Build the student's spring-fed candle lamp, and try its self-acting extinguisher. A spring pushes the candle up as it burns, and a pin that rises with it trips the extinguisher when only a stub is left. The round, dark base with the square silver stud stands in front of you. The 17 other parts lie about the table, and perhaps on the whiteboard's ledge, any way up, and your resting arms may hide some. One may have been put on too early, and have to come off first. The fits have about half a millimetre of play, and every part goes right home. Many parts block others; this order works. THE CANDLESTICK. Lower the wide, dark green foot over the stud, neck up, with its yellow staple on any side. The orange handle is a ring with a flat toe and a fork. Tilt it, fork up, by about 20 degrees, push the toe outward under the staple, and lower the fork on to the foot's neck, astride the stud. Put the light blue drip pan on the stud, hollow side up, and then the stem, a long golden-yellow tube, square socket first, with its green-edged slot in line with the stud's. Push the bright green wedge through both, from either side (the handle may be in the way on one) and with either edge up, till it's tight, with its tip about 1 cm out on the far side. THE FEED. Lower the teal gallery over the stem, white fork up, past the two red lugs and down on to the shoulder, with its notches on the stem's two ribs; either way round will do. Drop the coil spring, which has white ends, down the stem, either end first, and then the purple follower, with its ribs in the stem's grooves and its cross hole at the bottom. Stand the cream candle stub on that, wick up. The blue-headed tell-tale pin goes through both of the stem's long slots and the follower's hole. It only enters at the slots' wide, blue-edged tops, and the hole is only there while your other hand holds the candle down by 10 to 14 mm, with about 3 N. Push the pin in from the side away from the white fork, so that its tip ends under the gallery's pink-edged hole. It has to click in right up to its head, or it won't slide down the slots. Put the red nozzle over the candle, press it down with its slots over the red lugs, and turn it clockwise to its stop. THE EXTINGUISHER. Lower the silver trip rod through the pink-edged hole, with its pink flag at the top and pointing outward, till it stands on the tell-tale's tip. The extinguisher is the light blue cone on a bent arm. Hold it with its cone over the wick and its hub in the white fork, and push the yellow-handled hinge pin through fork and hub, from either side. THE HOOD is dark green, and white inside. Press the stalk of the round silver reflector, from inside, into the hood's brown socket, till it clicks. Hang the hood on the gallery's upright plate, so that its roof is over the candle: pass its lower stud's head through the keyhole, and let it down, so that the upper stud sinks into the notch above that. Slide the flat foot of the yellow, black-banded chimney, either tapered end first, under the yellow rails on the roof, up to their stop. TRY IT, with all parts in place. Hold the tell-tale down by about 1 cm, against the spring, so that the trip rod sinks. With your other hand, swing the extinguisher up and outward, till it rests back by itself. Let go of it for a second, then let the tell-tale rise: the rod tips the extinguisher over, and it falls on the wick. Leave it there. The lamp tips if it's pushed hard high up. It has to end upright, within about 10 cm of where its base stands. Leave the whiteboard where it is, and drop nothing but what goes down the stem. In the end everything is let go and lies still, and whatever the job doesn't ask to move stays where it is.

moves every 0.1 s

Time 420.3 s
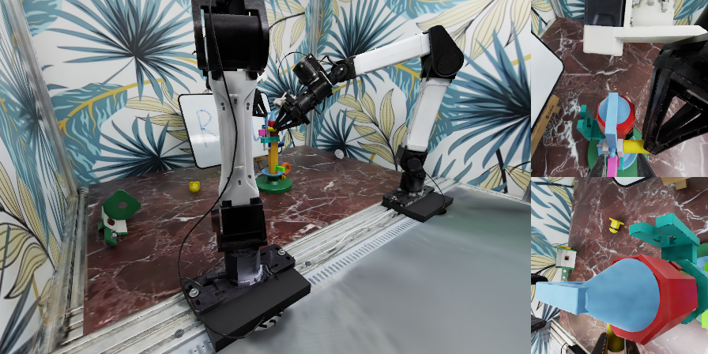C521 R507531438424564495553568551011 L499519440563550559570496429020

R506502492498498498500 L498486496503501501500
R506502493 L498486497503500501500
R506502495 L498485498503500501500
R505502496 L498486498503500501500
